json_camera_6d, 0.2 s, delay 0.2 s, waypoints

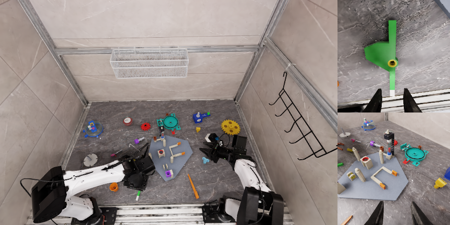R 184 180 833, -74 -14 66, 57 -64 52, 39. L -147 365 791, 1 64 77, 98 15 -14, 28. Camera 896, -1 -64 -77
{"right": {"position": [0.184, 0.180, 0.833], "rotation": [-0.345, -0.760, -0.551, 0.573, -0.635, 0.517], "gripper": 0.039}, "left": {"position": [-0.147, 0.365, 0.791], "rotation": [0.202, -0.755, 0.624, 0.979, 0.147, -0.138], "gripper": 0.028}}

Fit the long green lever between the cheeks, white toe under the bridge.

{"right": {"position": [0.183, 0.180, 0.834], "rotation": [-0.357, -0.758, -0.547, 0.568, -0.640, 0.517], "gripper": 0.040}, "left": {"position": [-0.147, 0.379, 0.808], "rotation": [0.203, -0.756, 0.622, 0.979, 0.141, -0.147], "gripper": 0.028}}
